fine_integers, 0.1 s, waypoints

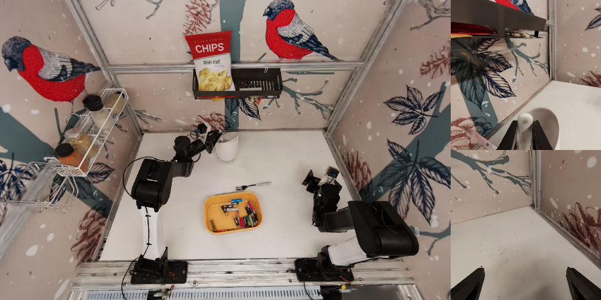R 345 -368 113, 91 -36 -21, -39 -92 -8, 86. L 518 86 215, 59 -80 10, -79 -60 -10, 14. Camera -109 55 858, 63 0 -77, -1 -100 -1
34506,-36809,11261,22415,-5260,18460,8640,51774,8580,21516,15511,-8859,18000,1410

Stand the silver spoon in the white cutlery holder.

34505,-36811,11265,22412,-5261,18461,8640,51812,8657,19346,15734,-8848,17965,0
